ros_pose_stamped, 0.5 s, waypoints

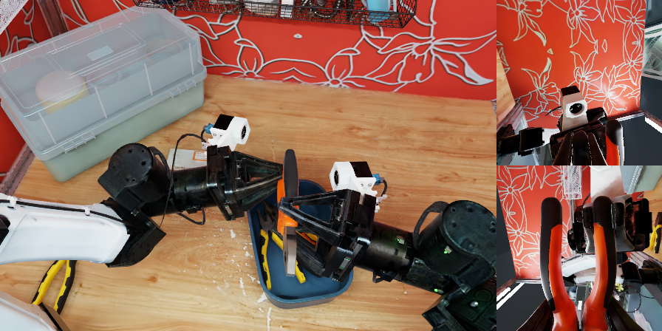R 151 -17 306, 18 98 9, -1 10 -100, 47. L 227 -5 289, 16 -96 22, -12 20 97, 15. Camera -109 1 724, 62 7 -78, 13 -99 1
right_pose: {position: {x: 0.1506, y: -0.0170, z: 0.3062}, orientation: {x: -0.670, y: 0.071, z: -0.056, w: 0.737}}
right_gripper: {position: 0.0466}
left_pose: {position: {x: 0.2268, y: -0.0054, z: 0.2885}, orientation: {x: 0.623, y: 0.022, z: 0.097, w: 0.776}}
left_gripper: {position: 0.0147}

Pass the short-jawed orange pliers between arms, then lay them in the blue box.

right_pose: {position: {x: 0.1508, y: -0.0168, z: 0.3043}, orientation: {x: -0.672, y: 0.074, z: -0.053, w: 0.735}}
right_gripper: {position: 0.0022}
left_pose: {position: {x: 0.2247, y: 0.0046, z: 0.2863}, orientation: {x: 0.631, y: 0.027, z: 0.097, w: 0.769}}
left_gripper: {position: 0.0317}
